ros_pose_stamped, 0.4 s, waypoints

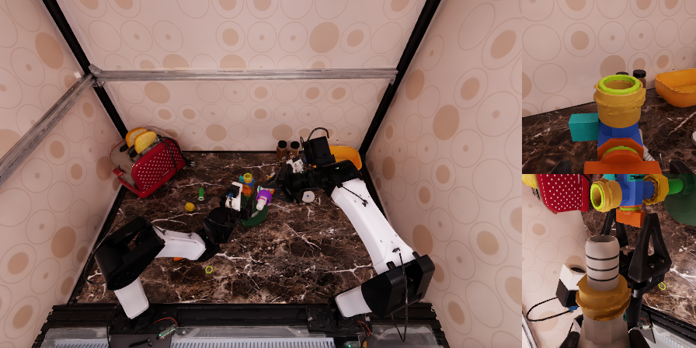R 293 -85 303, 22 78 -59, -27 -53 -80, 31. L 367 -2 185, 93 -37 -1, -37 -93 -2, 62. Camera -131 -52 878, 64 -1 -77, -1 -100 1
right_pose: {position: {x: 0.2929, y: -0.0853, z: 0.3028}, orientation: {x: -0.875, y: 0.171, z: -0.036, w: 0.452}}
right_gripper: {position: 0.0308}
left_pose: {position: {x: 0.3668, y: -0.0021, z: 0.1852}, orientation: {x: 0.698, y: -0.141, z: 0.691, w: 0.127}}
left_gripper: {position: 0.0623}

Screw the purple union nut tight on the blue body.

right_pose: {position: {x: 0.3008, y: -0.0954, z: 0.3048}, orientation: {x: -0.880, y: 0.141, z: -0.081, w: 0.447}}
right_gripper: {position: 0.0206}
left_pose: {position: {x: 0.3668, y: -0.0021, z: 0.1852}, orientation: {x: 0.699, y: -0.145, z: 0.688, w: 0.131}}
left_gripper: {position: 0.0347}
